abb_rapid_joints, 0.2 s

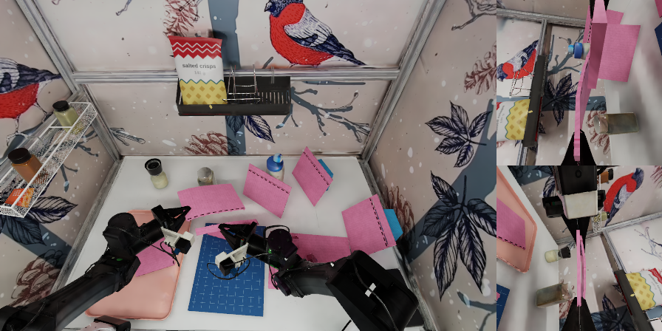R joints 45 93 30 65 -19 -75, 273 36 205, 45 89 3, 21 -14 97, 2. L joints -9 66 22 38 35 87, 324 151 215, 71 -70 -11, -15 0 -99, 2. Camera -86 -64 875, 67 4 -74, 4 -100 -2
T_ROB_R: MoveAbsJ [44.8,93.0,30.1,64.8,-18.7,-75.2], vmax, fine, tool0;
T_ROB_R: g_MoveTo 2.2;
T_ROB_L: MoveAbsJ [-9.5,66.2,22.4,38.0,35.2,87.4], vmax, fine, tool0;
T_ROB_L: g_MoveTo 2.3;

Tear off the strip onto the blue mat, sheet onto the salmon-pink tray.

T_ROB_R: MoveAbsJ [43.5,90.5,28.8,63.9,-19.8,-76.3], vmax, fine, tool0;
T_ROB_R: g_MoveTo 0.0;
T_ROB_L: MoveAbsJ [-8.4,67.5,22.8,39.4,34.7,87.5], vmax, fine, tool0;
T_ROB_L: g_MoveTo 0.0;
